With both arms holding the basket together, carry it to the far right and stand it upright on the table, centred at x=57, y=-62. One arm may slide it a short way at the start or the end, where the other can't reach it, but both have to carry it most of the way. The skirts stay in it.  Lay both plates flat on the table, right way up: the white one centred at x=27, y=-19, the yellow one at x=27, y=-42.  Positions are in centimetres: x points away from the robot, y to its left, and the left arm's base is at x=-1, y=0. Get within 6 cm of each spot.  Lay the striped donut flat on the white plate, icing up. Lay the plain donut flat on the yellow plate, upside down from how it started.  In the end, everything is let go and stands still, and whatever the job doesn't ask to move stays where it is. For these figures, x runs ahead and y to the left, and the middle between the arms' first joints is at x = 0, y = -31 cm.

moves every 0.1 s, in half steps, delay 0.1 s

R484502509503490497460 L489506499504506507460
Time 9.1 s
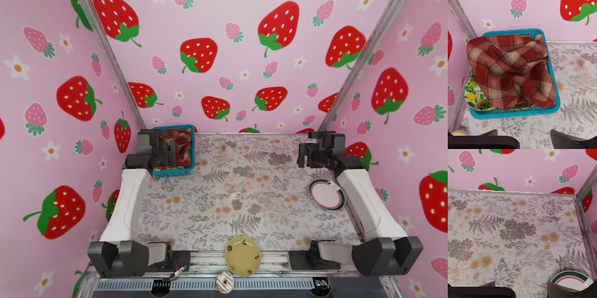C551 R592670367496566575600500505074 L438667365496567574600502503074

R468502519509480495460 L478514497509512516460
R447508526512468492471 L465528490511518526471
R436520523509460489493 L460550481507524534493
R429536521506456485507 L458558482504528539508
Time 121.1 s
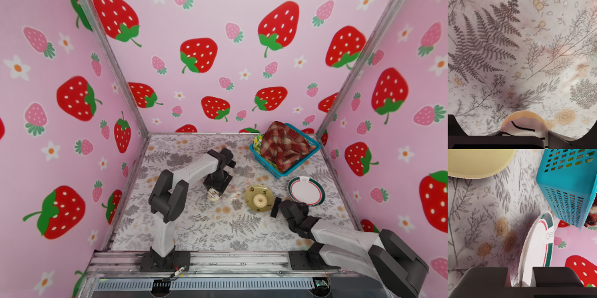C551 R600716337533554577518416551003 L489713347503600507586501449057

R494474513511504503498
R494474513511504503498
R496476512511504503498
R498484507509502501498
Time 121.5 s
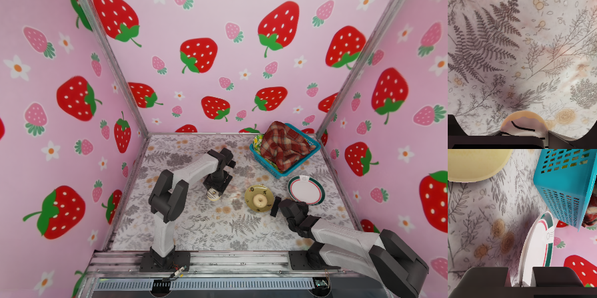C551 R599715338533553578519415550003 L489713347503600507586501449057

R499490503
R499496503
hold
hold
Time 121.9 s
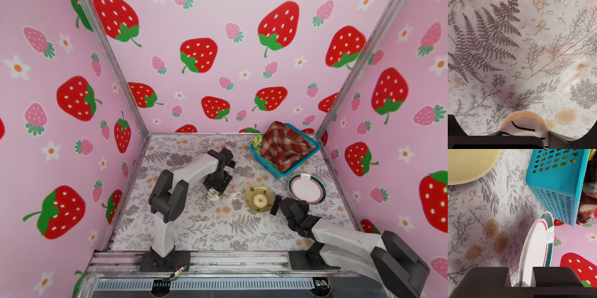C551 R599713339534551579520414547003 L489713347503600507586501449057

hold
hold
R489502487496496501498 L485490505506498498500
R481502475496492499498 L468480511509494497500
R467498463497484503498 L449464519517490494500
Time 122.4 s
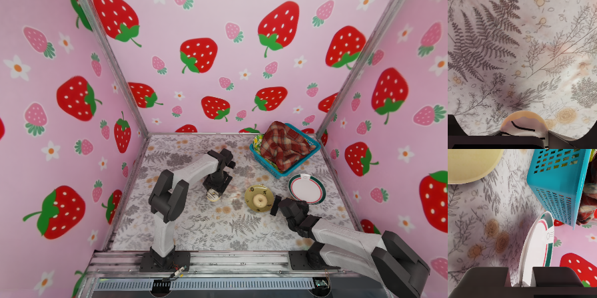C551 R599713338534552579517414549003 L488714346502600505586501450057

R457494459501482508498 L440442535530486490500
R448488458502478512498 L432426541538484488500
R441484461503476516498 L429426540539486491500
R433480463504472518498 L423432536536486494500
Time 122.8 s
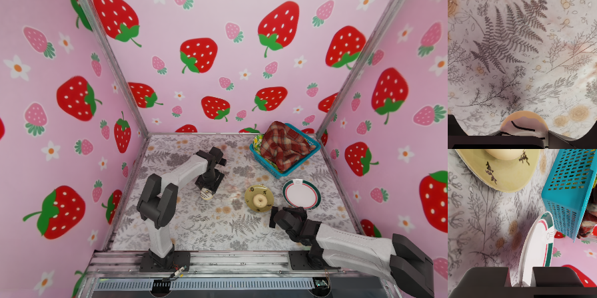C551 R592712330522555580506417555002 L479710349505599515590502457057

R430478466504472520498 L423436534534486495500
R425474476504474520498 L420436533536486494500
R423472483506476517498 L420434533539486496500
R422474488505478509498 L444448523529492499500
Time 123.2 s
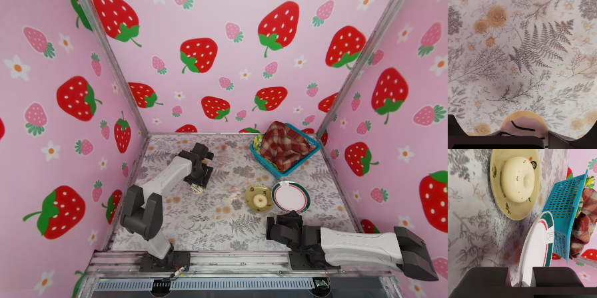C551 R579708325502555583502417555002 L468703353507595530594504467057

R425480489503480501498 L469462514519498500500
R424486493502480499498 L486476509513500502500
R422488498504480499498 L488480508511500501500
R422492500503480495498 L489478510511500501500
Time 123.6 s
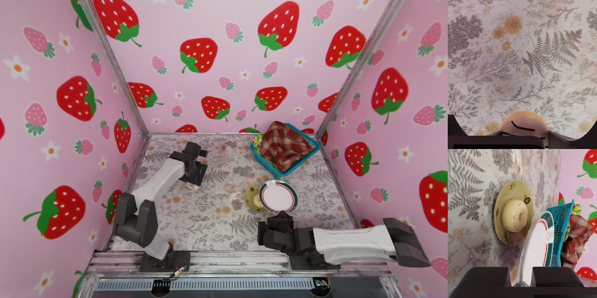C551 R565705324489554584499416554002 L464701354506594535595505469057

R422494500503478491498 L489476512513500500500
R420496501503478489498 L490478509511500501500
R418500502500476487498 L494484506506500500500
R419504503500476487498 L497494503
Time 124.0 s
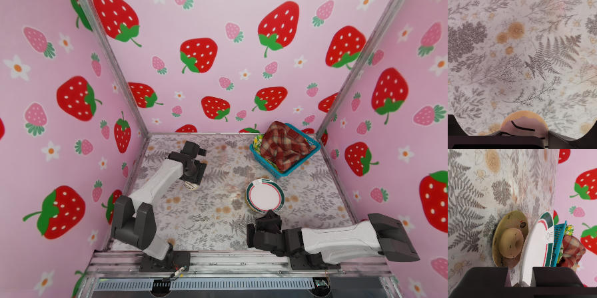C551 R553704325481551584496414552002 L463699355506592539595506469057

R417508502499476485498 L499498503
R417510502499474485498
R417514502498474486498
R417514502498474488498
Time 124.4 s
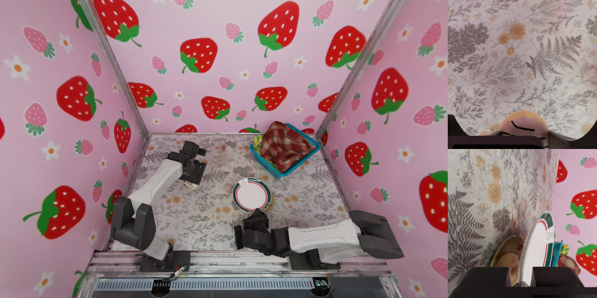C551 R537704326473550582490414549002 L463698355506592539595507469057

R415518505498474488498
R416522507498474488498
R416524507498474488498
R418528506498474488498
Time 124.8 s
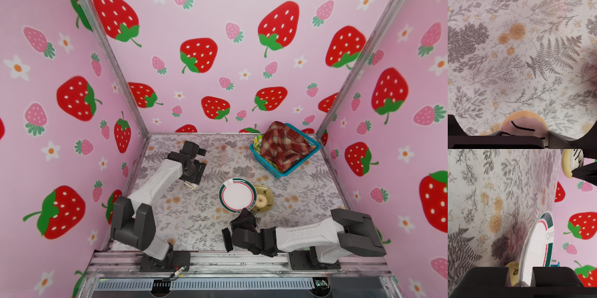C551 R523705327464550579484413547002 L463698355506592539595507469057

R419530510498474488498
R422536511499474490498
R423540515501474489498
R430550512501476489498
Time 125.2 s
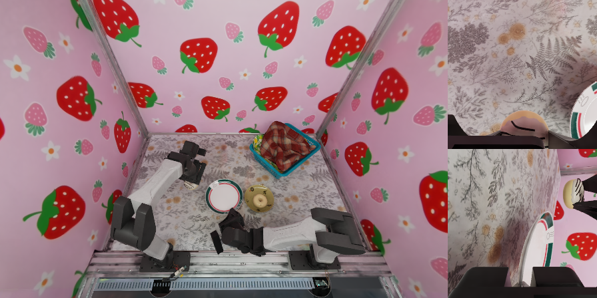C551 R509709328455549575479413544002 L463698355506592539595507469057

R441556511499478490498
R460548507499482490498
R480548504497488491498
R491546505498492492498
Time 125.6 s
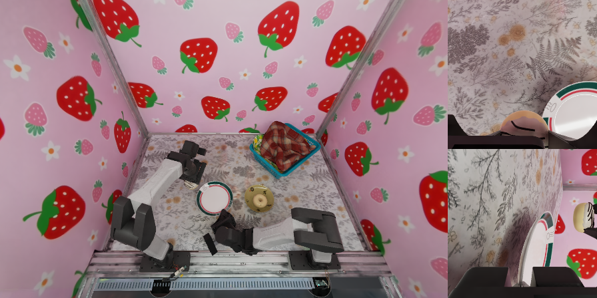C551 R500715329450549572474413541002 L463698356506592540595507469057

R496544506498496494498
R501544504498496492498
R503542503498496492498
R505538503498496492498
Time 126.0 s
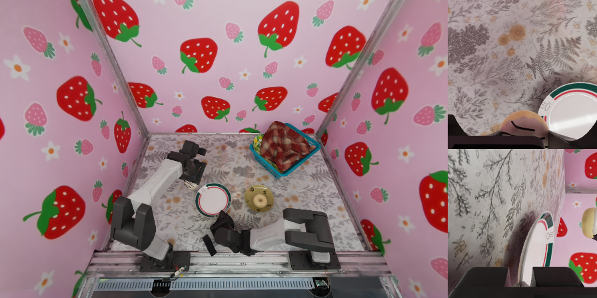C551 R499719330449549571473413540002 L463698356506592540595507469057

R507538502498498492498
R509534503496498493498
R509530503496498493498
R509524503496498495498
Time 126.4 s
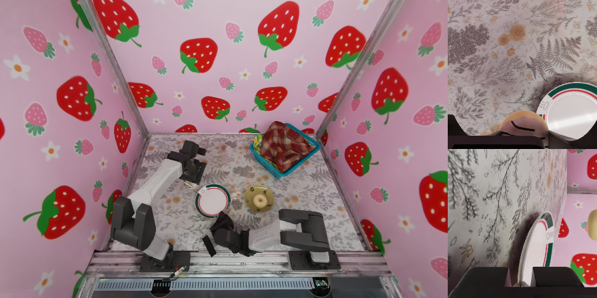C551 R498722330449549571472413540002 L463698356506592540595507469057

R509524501496498495498
R509524503496498495498
R511518503496498493526
R511510501498498492526
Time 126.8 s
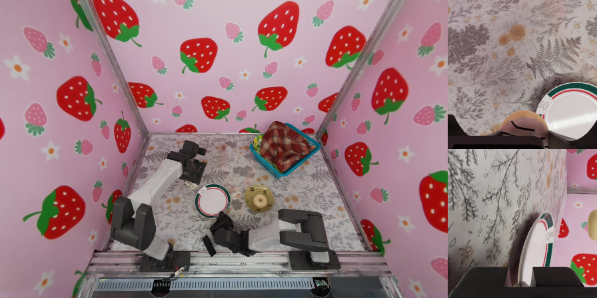C551 R498722330449549571473413541005 L463698356506592540595507469057

R508502499498498494521
R508502498
R506500498
R506500498
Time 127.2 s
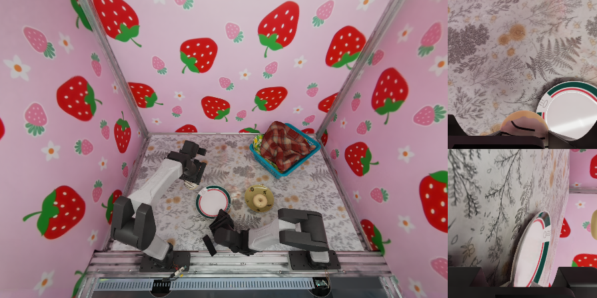C551 R499723330450550571471413541029 L463698356506592540595507469057

R506500498
R506500498
R506500498
R504498499
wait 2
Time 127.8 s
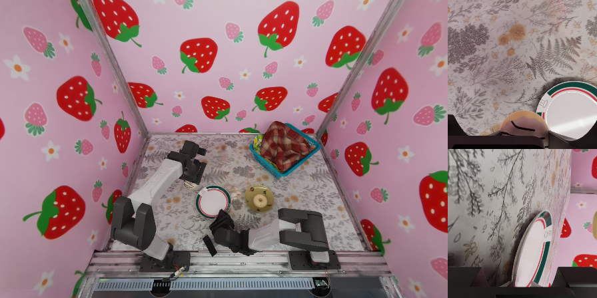C551 R499723330450551570470414541029 L463698356506592540595507469057

hold
hold
hold
hold
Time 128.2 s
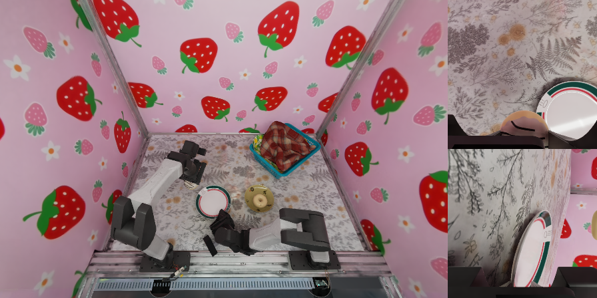C551 R499723330450551570470414541029 L463698356506592540595507469057

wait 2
R507494489 L515508493494504502500
R514490479 L527514487491506503500
R520480466 L544524481484510503500
R523470455 L561528476480514504500
R527454447500502506500 L570530475480514502500
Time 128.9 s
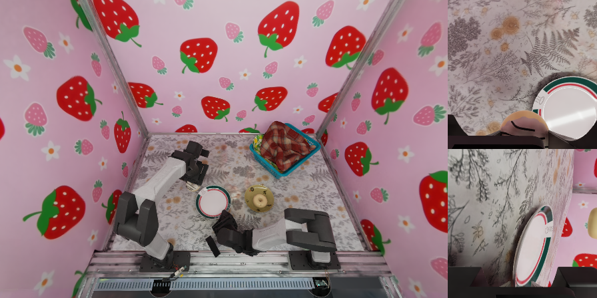C551 R503721328451553569467415541029 L466700353505594533594507466057

R531442448499504511500 L573532472480514502500
R534430468497510522500 L572532470480514502500
R534424482493514530500 L572534470478514503500
R536424494490516533500 L570540469480512502500
